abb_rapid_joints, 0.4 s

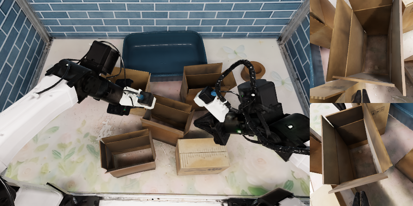R joints 26 63 47 -34 -32 -17, 226 -103 173, 27 71 -65, 84 -51 -21, 0. L joints -25 89 74 -51 32 77, 285 74 174, 8 -62 -78, -93 24 -29, 0. Camera -2 10 715, 48 3 -88, 2 -100 -2
T_ROB_R: MoveAbsJ [25.5,62.7,46.5,-34.1,-31.8,-17.0], vmax, fine, tool0;
T_ROB_R: g_MoveTo 0.0;
T_ROB_L: MoveAbsJ [-24.9,89.4,74.5,-51.3,32.2,77.3], vmax, fine, tool0;
T_ROB_L: g_MoveTo 0.0;

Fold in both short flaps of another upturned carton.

T_ROB_R: MoveAbsJ [25.3,62.7,46.5,-34.0,-32.4,-17.4], vmax, fine, tool0;
T_ROB_L: MoveAbsJ [-24.9,89.6,74.6,-51.5,32.2,77.8], vmax, fine, tool0;
